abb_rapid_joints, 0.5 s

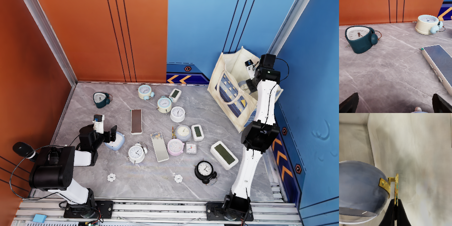R joints -14 138 151 -66 7 -39, 565 -475 229, 56 -28 -78, 22 -86 46, 3. L joints 3 92 21 47 11 4, 383 290 76, 90 -14 -41, -15 -99 1, 94. Camera -139 -19 964, 57 -2 -82, 1 -100 3
T_ROB_R: MoveAbsJ [-14.3,137.6,151.2,-65.8,7.0,-39.0], vmax, fine, tool0;
T_ROB_R: g_MoveTo 3.1;
T_ROB_L: MoveAbsJ [2.7,91.6,20.9,46.7,10.5,3.8], vmax, fine, tool0;
T_ROB_L: g_MoveTo 94.0;

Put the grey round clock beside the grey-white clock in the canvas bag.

T_ROB_R: MoveAbsJ [-14.4,142.3,145.2,-61.9,5.9,-42.4], vmax, fine, tool0;
T_ROB_R: g_MoveTo 0.0;
